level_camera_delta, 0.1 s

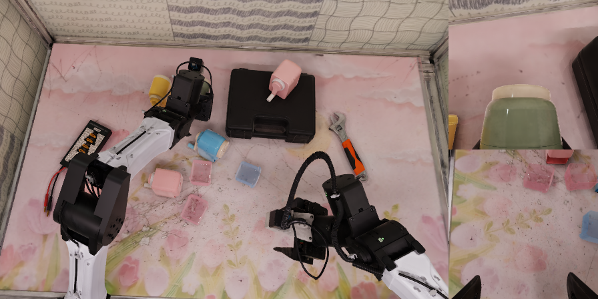R 123 770 107, -67 74 10, 15 0 99, 75. L -71 852 473, 14 71 69, 98 1 -21, 56. Camera 911, 0 94 35, 100 0 0

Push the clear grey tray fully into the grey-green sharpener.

R489502498499494502501 L499504499499501500459
